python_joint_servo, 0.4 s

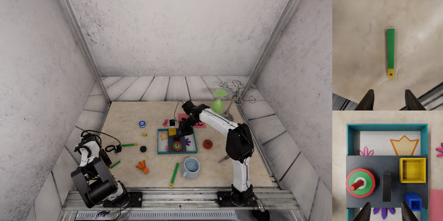R joints 31 118 101 -61 -22 -58, 354 -20 118, -1 42 -91, 100 3 1, 42. L joints 35 78 47 -58 0 85, 169 426 62, 0 1 -100, -77 -64 -1, 39. Camera -144 76 886, 67 0 -74, 0 -100 0
right.servo_j([0.550, 2.056, 1.764, -1.058, -0.388, -1.017])
right.gripper.move(0.042)
left.servo_j([0.605, 1.360, 0.823, -1.016, -0.001, 1.492])
left.gripper.move(0.039)

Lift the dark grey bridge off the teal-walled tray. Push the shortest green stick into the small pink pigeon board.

right.servo_j([0.578, 2.089, 1.687, -0.940, -0.375, -0.973])
left.servo_j([0.609, 1.410, 0.726, -0.880, 0.000, 1.494])
left.gripper.move(0.038)
